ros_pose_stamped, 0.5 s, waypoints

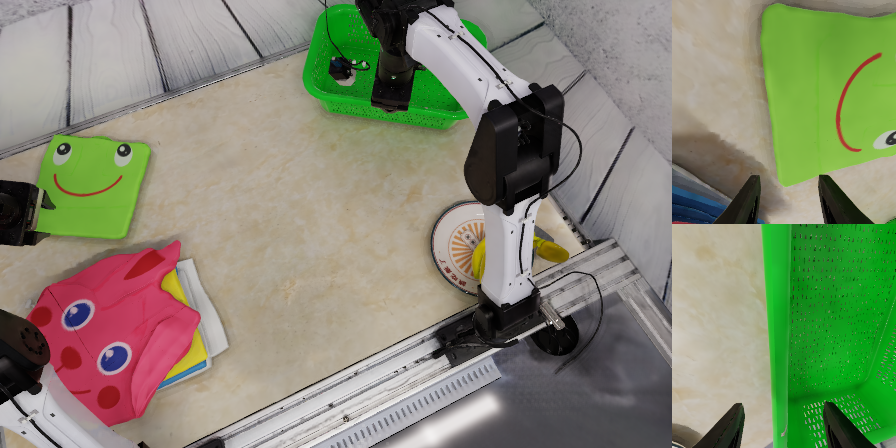R 454 -320 137, 20 -15 -97, 79 -56 25, 55. L 495 355 98, 21 -13 -97, 83 -50 25, 42. Camera 4 2 809, 34 -15 -93, -42 -91 0
right_pose: {position: {x: 0.4538, y: -0.3200, z: 0.1369}, orientation: {x: 0.882, y: 0.455, z: 0.054, w: 0.115}}
right_gripper: {position: 0.0550}
left_pose: {position: {x: 0.4949, y: 0.3551, z: 0.0985}, orientation: {x: 0.865, y: 0.486, z: 0.060, w: 0.112}}
left_gripper: {position: 0.0417}

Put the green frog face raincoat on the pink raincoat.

right_pose: {position: {x: 0.4539, y: -0.3199, z: 0.1366}, orientation: {x: 0.882, y: 0.455, z: 0.054, w: 0.115}}
right_gripper: {position: 0.0551}
left_pose: {position: {x: 0.5073, y: 0.3516, z: 0.0568}, orientation: {x: 0.859, y: 0.497, z: 0.060, w: 0.106}}
left_gripper: {position: 0.0420}
